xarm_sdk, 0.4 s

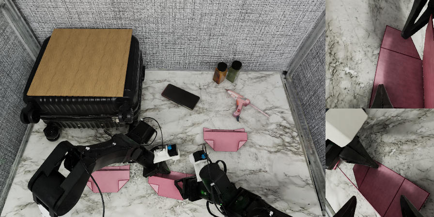R 213 -71 58, 41 59 -69, 31 -81 -50, 64. L 260 -9 15, -22 -69 -69, -95 -1 31, 0. Camera 2 -10 862, 53 2 -85, 2 -100 -1
right.set_servo_cartesian([212.7, -70.6, 57.5, -144.1, -31.0, 0.8])
right.set_gripper_position(586)
left.set_servo_cartesian([259.7, -8.6, 14.8, 156.0, -40.7, -73.1])
left.set_gripper_position(0)

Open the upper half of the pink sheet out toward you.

right.set_servo_cartesian([147.2, -17.6, 82.7, -143.6, -30.8, -0.8])
right.set_gripper_position(591)
left.set_servo_cartesian([263.5, -2.1, 2.2, 158.3, -37.7, -73.8])
